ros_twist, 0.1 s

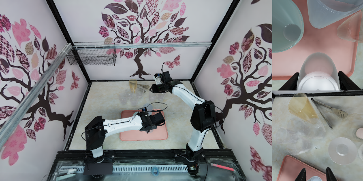R 447 -81 203, 46 49 -74, 31 -87 -38, 31. L 179 -29 131, 37 -11 -92, 12 -98 17, 62. Camera -138 47 896, 64 0 -77, -1 -100 -1

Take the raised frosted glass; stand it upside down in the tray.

right_twist: {linear: {x: 0.058, y: 0.036, z: -0.066}, angular: {x: -0.74, y: -0.15, z: 0.20}}
right_gripper: {position: 0.032}
left_twist: {linear: {x: -0.014, y: -0.017, z: -0.142}, angular: {x: 0.05, y: 0.02, z: -0.06}}
left_gripper: {position: 0.057}
